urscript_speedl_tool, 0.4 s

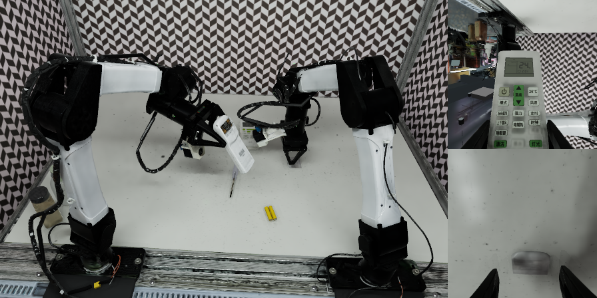R 198 671 745, 0 100 -4, 0 4 100, 57. L 7 487 604, 87 26 -43, 43 7 90, 53. Camera 707, 0 66 75, 100 0 0

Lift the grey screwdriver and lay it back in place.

speedl(in_tool([0.075, -0.019, 0.005, 0.10, 0.20, -0.49]), a=5) # right
rq_move(102) # right
speedl(in_tool([-0.016, -0.037, -0.010, 0.03, 0.01, 0.00]), a=5) # left
rq_move(222) # left
